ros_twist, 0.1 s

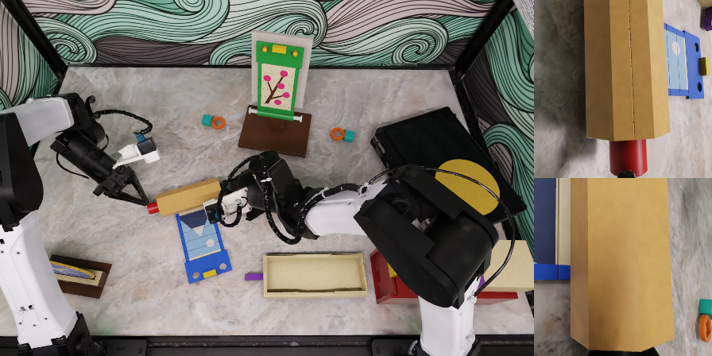R 345 72 31, 44 69 -58, 65 20 73, 24. L 308 255 45, -39 -66 -64, -72 -22 66, 0. Camera 11 -5 708, 47 -1 -88, 0 -100 1

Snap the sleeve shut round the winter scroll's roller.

right_twist: {linear: {x: 0.033, y: 0.008, z: 0.031}, angular: {x: 0.11, y: -0.07, z: -0.11}}
right_gripper: {position: 0.044}
left_twist: {linear: {x: -0.016, y: -0.019, z: 0.002}, angular: {x: -0.03, y: 0.07, z: -0.03}}
left_gripper: {position: 0.000}
